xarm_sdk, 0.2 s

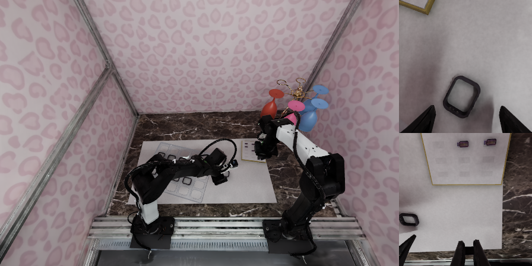R 308 -220 120, -4 9 -100, -14 -99 -8, 12. L 254 -32 32, 21 -46 -87, -96 -28 -8, 75. Camera -117 36 887, 60 6 -79, 4 -100 -5
right.set_servo_cartesian([307.5, -220.2, 120.4, -175.5, 2.9, -7.6])
right.set_gripper_position(112)
left.set_servo_cartesian([254.4, -31.8, 32.1, -174.6, -29.5, -76.6])
left.set_gripper_position(677)

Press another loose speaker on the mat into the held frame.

right.set_servo_cartesian([307.7, -220.4, 120.5, -175.5, 2.9, -7.6])
right.set_gripper_position(0)
left.set_servo_cartesian([267.2, -42.0, 58.8, -170.6, -40.4, -65.7])
left.set_gripper_position(683)
